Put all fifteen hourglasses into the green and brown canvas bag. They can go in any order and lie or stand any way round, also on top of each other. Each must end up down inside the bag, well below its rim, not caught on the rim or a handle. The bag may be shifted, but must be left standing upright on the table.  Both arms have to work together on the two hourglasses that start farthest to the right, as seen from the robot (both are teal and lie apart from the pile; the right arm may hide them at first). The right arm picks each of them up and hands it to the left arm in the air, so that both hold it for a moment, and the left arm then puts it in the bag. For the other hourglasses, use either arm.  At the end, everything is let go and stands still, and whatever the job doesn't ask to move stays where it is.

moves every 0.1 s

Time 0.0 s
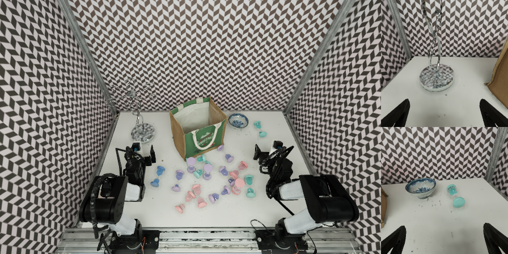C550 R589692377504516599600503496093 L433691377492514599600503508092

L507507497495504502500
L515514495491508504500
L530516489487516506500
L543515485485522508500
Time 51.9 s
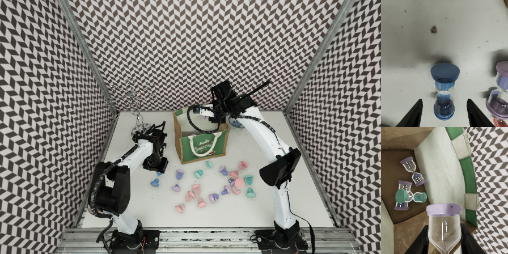C550 R517660401468580551502446584035 L453709350500600498597500474058

R471558514489490501490 L501529506503501499500
R480553508489492502490 L501523506503501499500
R485544505489494503490 L501519507503501499500
R489541502489496504490 L501513506
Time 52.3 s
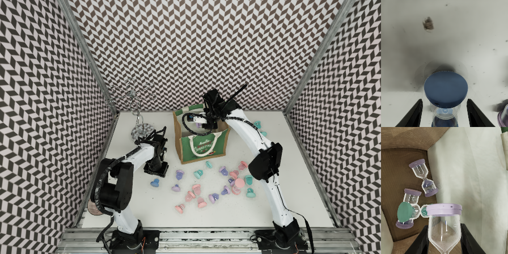C550 R511680404466586539495457590035 L453717349500600497596500473058

R490543500488497504490 L501509505502500500500
R494547498487498503490 L501505505
R496551499486499502490 L501503505
R497549498487500502490 L501502504
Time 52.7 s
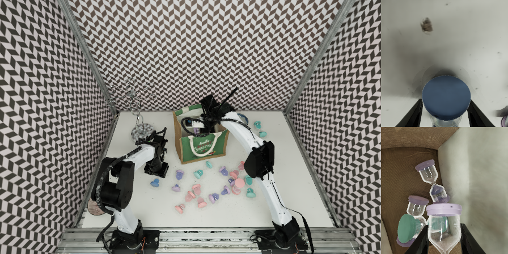C550 R509694404465589528493467594035 L453719350500600498596500473058

R498545497488501502490 L501501504
R499529497491501502490 L501501503
R499520497493501502490 L501501502
R500513498494501502518 L501501502501500500460
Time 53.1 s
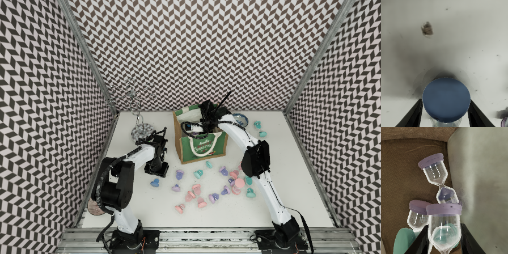C550 R508703404466591523493474596036 L453719351500600499596500473049

R501508498495502502518 L500501501501500500460
R502503497496502503514 L500500500500500500479
R503506494495501502500 L501500500500500500484
R503506494495501501500 L500500500500500500484
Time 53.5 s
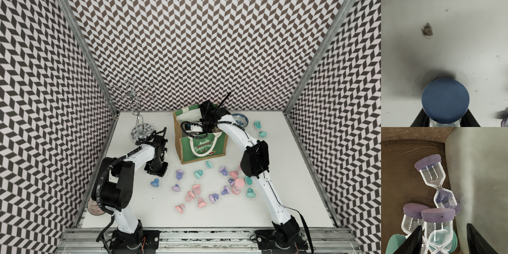C550 R507703405464591523494473596051 L453719351500600499596500473035

R504503493495501501500 L500500500500500500484
R506498493496502500500 L500497498
R508493494498503499500 L499494496498500500490
R509477495502503497500 L499485495
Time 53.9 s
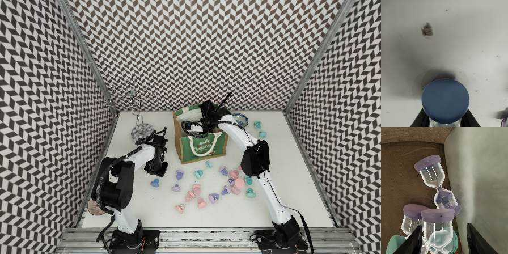C550 R508704405463590522496475597051 L453719350500600499596500473035

R511462495506504497500 L499475494497501501490
R513447497509506498500 L501460498499503500490
R512434500512506499500 L502447504502505499490
R513428502514508501500 L505439509506508497490
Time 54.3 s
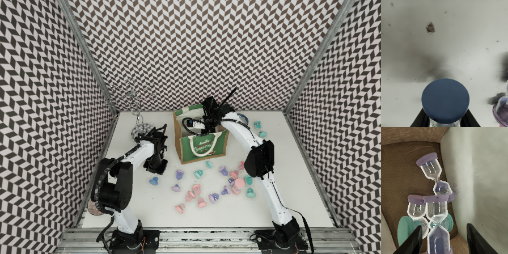C550 R511693404466590528500470595051 L453711351500600497596500472035

R514431502513509502500 L507436510508512496490
R519434501511512504500 L509438510509515495490
R522436501509514506500 L511439510510517495490
R531435502507518510500 L513440511511519496490
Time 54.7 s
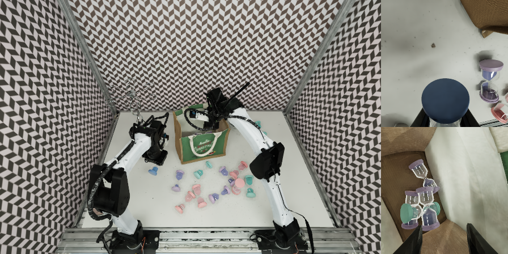C550 R515676404465585539511462592051 L455695357504600506592499460035

R539434503505522513500 L515439512512520496490
R553436503501528517500 L516439513513522496490
R562439502497532520500 L516439513513523497490
R573465504491535518500 L518441513514524498490
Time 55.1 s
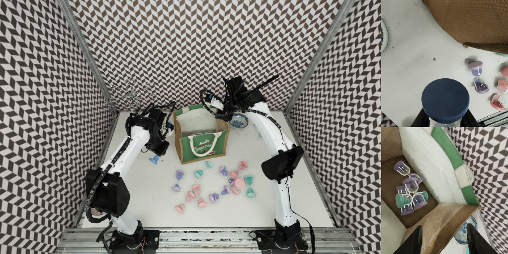C550 R533659406466580549542466584051 L460679363509598518582503443035

R579488508487536515500 L520444513514525500490
R577515510483534510500 L522450515513526501490
R573533510481531507500 L523455517512526502490
R566548510481529504505 L525462518512527504490
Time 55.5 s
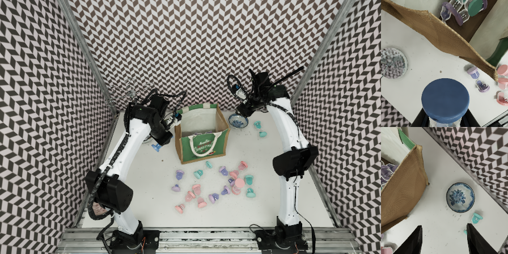C550 R560661409475584548573484566052 L467664370513595529567513427035

R561561513480527503505 L528465518512527505490
R560570513480527501500 L530470517512526506490
R562571514481527500500 L530473517512524506490
R563570513484527498500 L525479515511521506490
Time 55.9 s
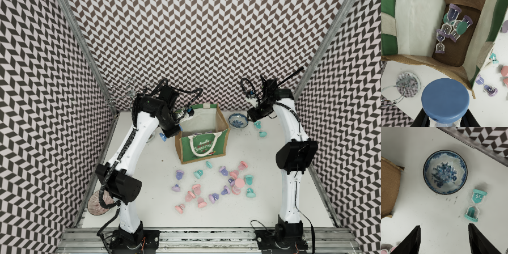C550 R580681412484593535589498545056 L477657376518592534546523414035

R563567512486526497500 L522481514510518506490
R556557511490522496500 L517483511509514505490
R548550511492519496500 L514484510509511504490
R534534510496513496500 L509487506507508503490
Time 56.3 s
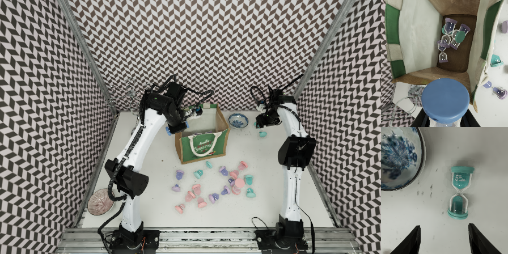C550 R597700414492597523597502523056 L484655380519591537532530410035

R522521509499509497500 L506487505506506502490
R512508507501505497500 L503488504505504501490
R506502507502502497500 L502488503505502500490
R504503506502501497500 L501489502504502500490
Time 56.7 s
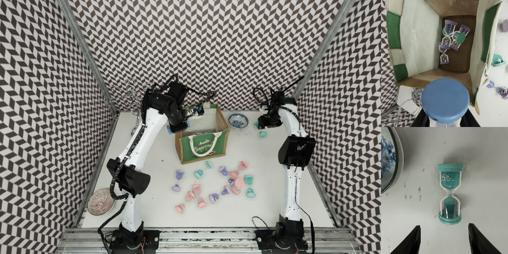C550 R600703414494597522598502518056 L485655380519591538529531410035

R504503506501500497500 L501489502504501499490
R504503505501500497500 L501489502504501499490
R504503504501500497500 L501489502504501499490
R503504502 L501490502504501499490
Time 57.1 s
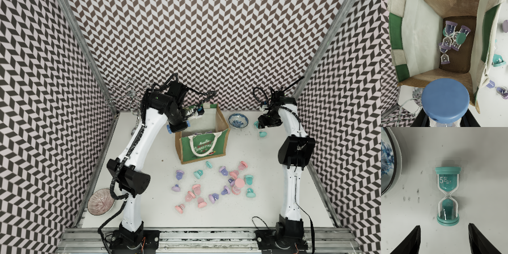C550 R601703415495597524598501517056 L485653381519590539529533410035

R502504502 L501492501503501499490
R501504500 L500496500
R500504499 L500496500
R499504499 L500496500
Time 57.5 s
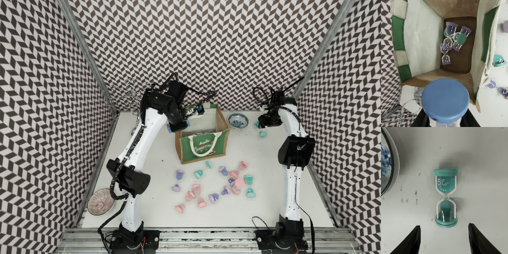C550 R601703416496597524599499517056 L485653381520590539528533410035

R499503499 L500496500
R499502500 L500496500
L500497500
L500497500
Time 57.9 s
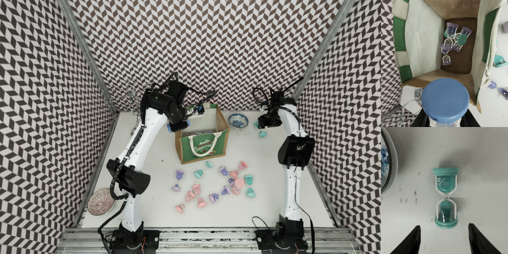C550 R601704416496597524599500517056 L485653381520589540528534410035

L500497499
L499498498
L499498498
L499498499
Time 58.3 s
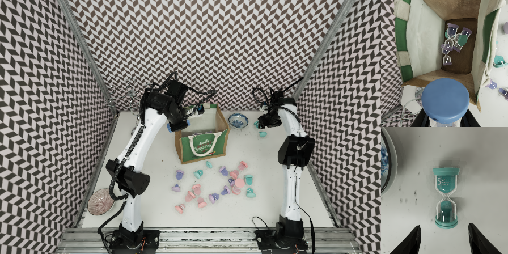C550 R601704416496597524599500517056 L485652381520589541528535410035

hold
hold
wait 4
R500502500 L508498507504502502490
R501504501 L515495514508505503490
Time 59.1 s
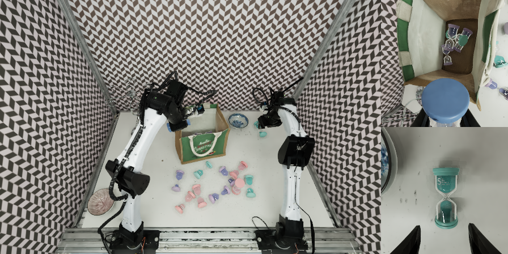C550 R601704416496597524598500517056 L485650381520588543527537411035

R501509502 L538498525512510502490
R501513503499500500500 L556507536514513501490
R501520504498500500500 L553536540505510500490
R501523504 L540558539495506500490
